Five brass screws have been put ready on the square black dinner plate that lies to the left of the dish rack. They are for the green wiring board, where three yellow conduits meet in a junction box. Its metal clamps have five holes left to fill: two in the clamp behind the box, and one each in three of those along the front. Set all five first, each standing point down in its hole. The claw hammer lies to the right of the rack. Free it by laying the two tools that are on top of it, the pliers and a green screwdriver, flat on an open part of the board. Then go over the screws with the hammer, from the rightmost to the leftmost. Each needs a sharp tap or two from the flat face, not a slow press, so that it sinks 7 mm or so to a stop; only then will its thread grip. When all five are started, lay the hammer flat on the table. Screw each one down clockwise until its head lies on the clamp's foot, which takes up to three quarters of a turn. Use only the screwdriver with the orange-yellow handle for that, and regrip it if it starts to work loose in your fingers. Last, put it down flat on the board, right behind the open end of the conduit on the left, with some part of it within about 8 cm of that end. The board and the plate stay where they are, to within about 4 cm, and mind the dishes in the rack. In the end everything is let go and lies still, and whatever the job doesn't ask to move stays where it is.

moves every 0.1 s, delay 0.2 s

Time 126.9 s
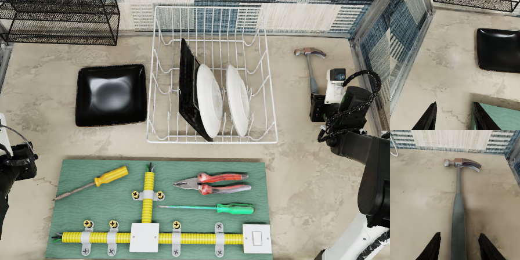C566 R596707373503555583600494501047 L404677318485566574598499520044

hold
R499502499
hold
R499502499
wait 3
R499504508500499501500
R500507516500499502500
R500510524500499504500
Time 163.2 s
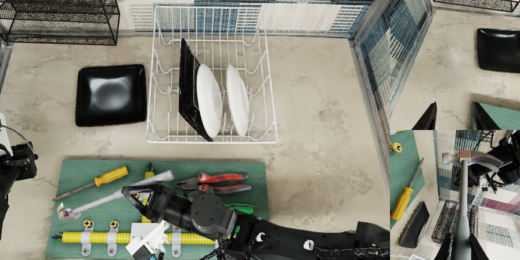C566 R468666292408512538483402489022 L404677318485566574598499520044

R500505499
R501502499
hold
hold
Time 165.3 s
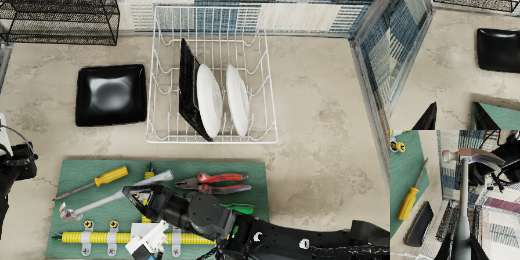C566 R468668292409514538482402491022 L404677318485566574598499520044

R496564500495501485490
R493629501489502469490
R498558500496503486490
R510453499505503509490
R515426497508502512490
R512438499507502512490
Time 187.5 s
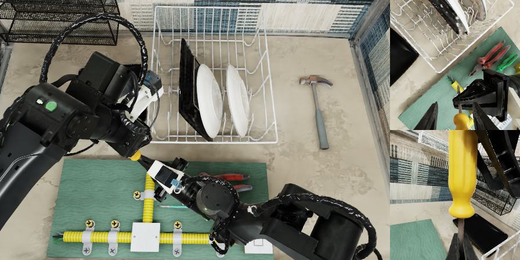C566 R472672312417488554556478580006 L475656315530593519576489435041

L486507477491503508500
L489506481493503506500
L491505483494503506500
L493504486495502505500
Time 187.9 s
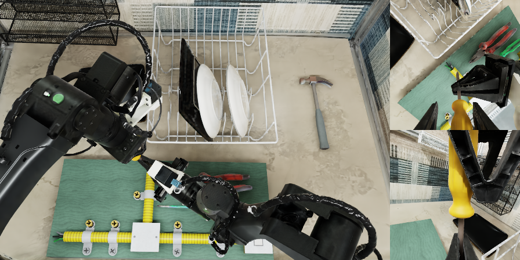C566 R472672312417488554556478580006 L472658311525596513575489435041

L495503489496502503500
L496502493498501502500
L498501496
L499500498
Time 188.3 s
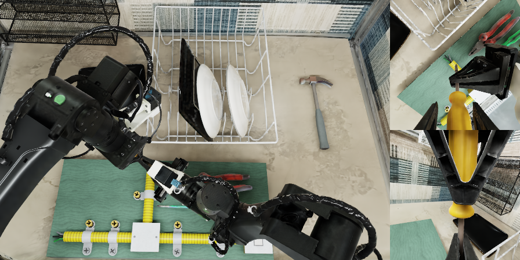C566 R472672311417488554556478580006 L470658308521597509574489434041

hold
hold
hold
L500500500500500500460
L500500500500500500460
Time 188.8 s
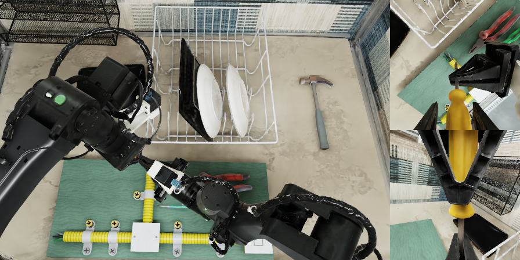C566 R472672311417488554556478580006 L470658308521597508574490434041

L499501501500499500477
L499501501500499500477
L499501501500499500477
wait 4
R500500500500500500525
R500500500500500500525
R500500501500500500519
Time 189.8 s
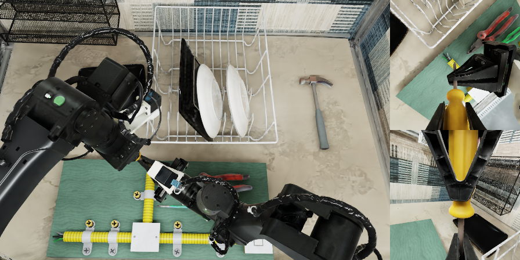C566 R472672311417488554556478580011 L470658307522597508574489434024

hold
L502499500
L501499500
hold
L501499500
R511503493 L502499500
R522506486 L502499500
R539510490495497492500 L502499500
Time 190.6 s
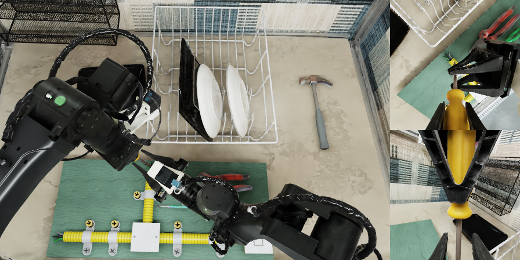C566 R472672311417488554556478580030 L470659307521598508574490434024

R549510499491495486500
R561513507484491479500 L512500486496485499490
R567528507476488472500 L523502472491470500490
R569550496468485467500 L532504457487456500490
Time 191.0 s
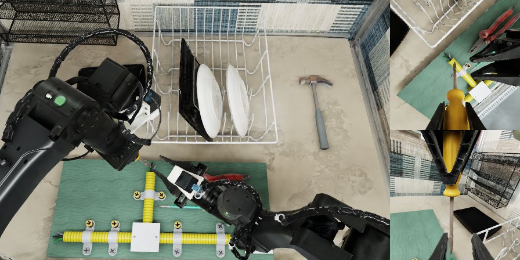C566 R489669311416494554554477581030 L470659307521597508576489436024

R569566484461483465500 L533506450485445502490
R568570472457484468500 L526508449485437504490
R571561465457486473500 L521509449487432505490
R563547458461488481500 L514514458487426507490
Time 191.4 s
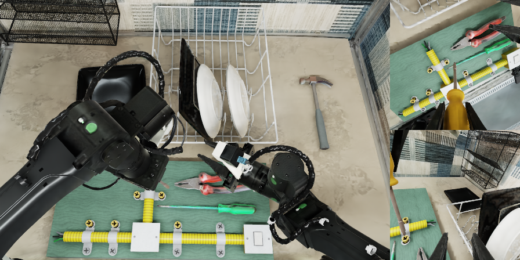C566 R516675316418530548545483587030 L486660289519598503596482480024

R552537453465489487500 L509518468487421509490
R527529456472490494500 L502521488489421510490
R507521463479490498500 L498527501489423512490
R498514472485492501500 L495524506492445511490
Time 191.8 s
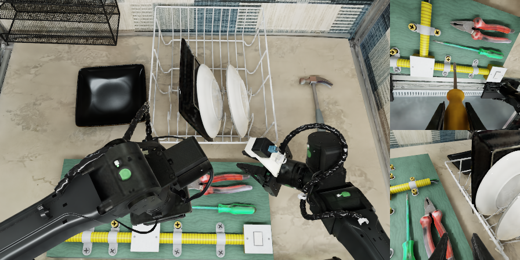C566 R533682310423551537542498591030 L492663279514599501587487548024

R497507481490494502500 L494517504495466509490
R497503487492495502500 L492510501498483507490
R497502489493496502500 L492508501499491507490
R497502492494497502500 L492508501499495507490
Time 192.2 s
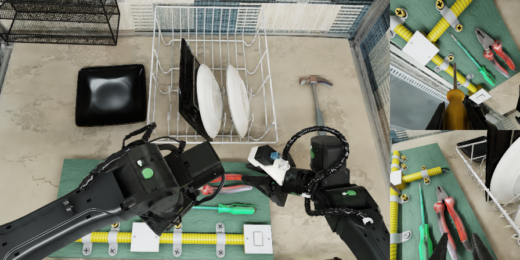C566 R533684306422554531538503592030 L493666280510599500566493575024

R498503494495498501500 L492508501500497507490
R499504496496499500500 L493507500499499506490
R500502499 L493506499499500505490
L495504499499501504490
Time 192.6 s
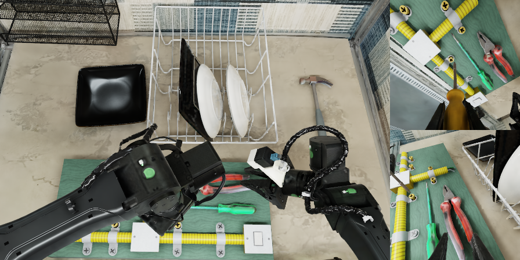C566 R532685304420554526536508593030 L492667280508600500562495578024

L496502498
L498501499
hold
hold
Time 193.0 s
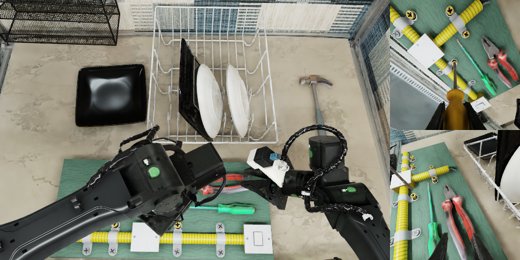C566 R532685304420554526535508593030 L491668280504600500563498578024

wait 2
L505495496501503498490
L508491492501504497490
L508494494500503499490
L509497496
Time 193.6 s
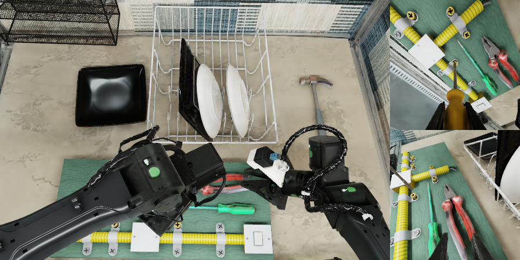C566 R532685304420554525535508593030 L491668280504600499563498577024

L507498499
L506498500
L505496500
L505495500
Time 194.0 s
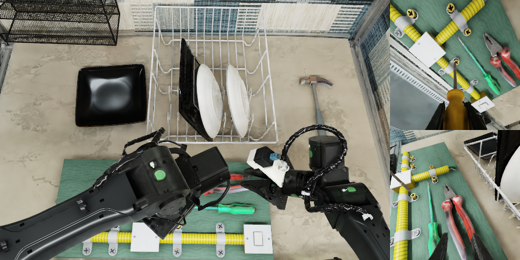C566 R532685304420554525535508593030 L492668279503600499564499576024

L505495500
L505496500
L505496500
L505496500
L504497500
L502499500
hold
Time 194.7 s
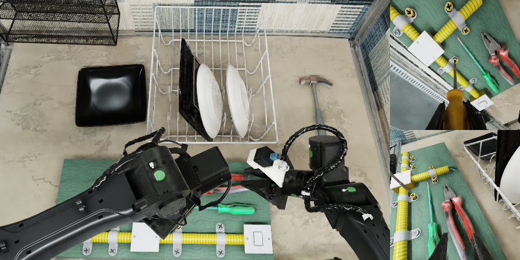C566 R532685304420554526535508593030 L493667279504600500565498576024

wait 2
L502504500499500501490
L502508500499500503490
L503511500498500504490
L502511501498500504490
L502509501498500503490
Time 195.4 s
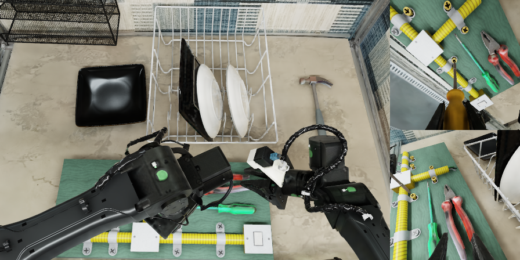C566 R532685304420554526535508593030 L494669279502600498565500576024

L501507501499500503490
L500504500
L499502500
hold
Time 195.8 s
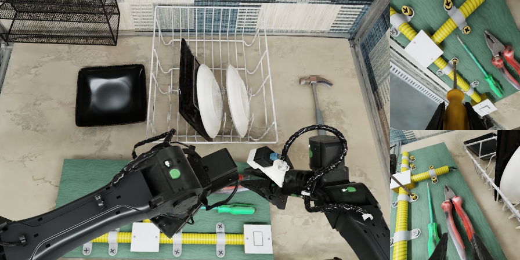C566 R532685304420554526535508593030 L494672279499600497565503576024

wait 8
L499502499500503500490
L499505499500506499490
L499505499500514499490
L499505499501520499490
L498503499501530498490
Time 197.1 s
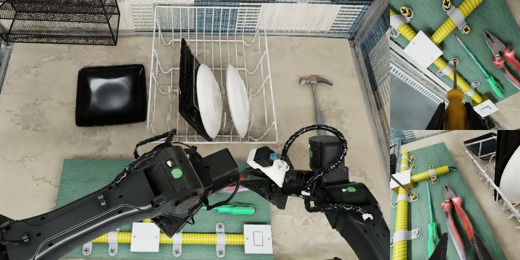C566 R532685304420554526535508593030 L495672279499600497568503573024

L498502498501538498490
L497502498501553498490
L497502498501565498490
L497502499501574498490
